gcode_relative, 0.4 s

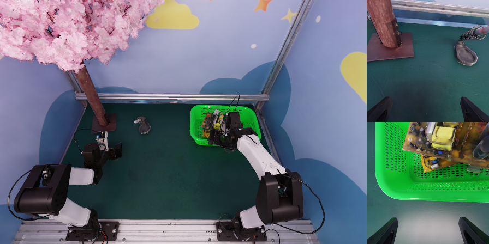R 359 -230 141, 46 21 -86, -8 -96 -28, 83. L 380 306 73, 90 -5 -43, -1 -100 8, 92. Camera -125 -54 879, 63 -1 -77, 0 -100 1

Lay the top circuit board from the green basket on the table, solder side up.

T1 G91 G1 X57.9 Y-2.0 Z9.1 A-6.8 B1.5 C-7.4 S69.5
